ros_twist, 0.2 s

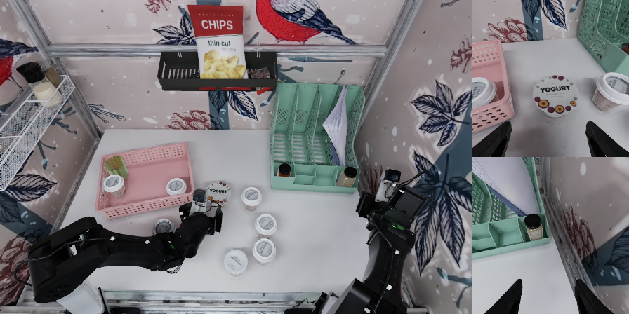R 301 -478 186, 77 -24 -59, -30 -95 -1, 54. L 317 32 108, 91 -18 -38, -20 -98 -1, 79. Camera -110 -65 877, 64 0 -77, 1 -100 0

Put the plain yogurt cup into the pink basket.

right_twist: {linear: {x: 0.000, y: 0.000, z: 0.000}, angular: {x: 0.00, y: 0.00, z: 0.00}}
right_gripper: {position: 0.054}
left_twist: {linear: {x: 0.031, y: -0.019, z: -0.155}, angular: {x: 0.07, y: 0.14, z: 0.04}}
left_gripper: {position: 0.079}
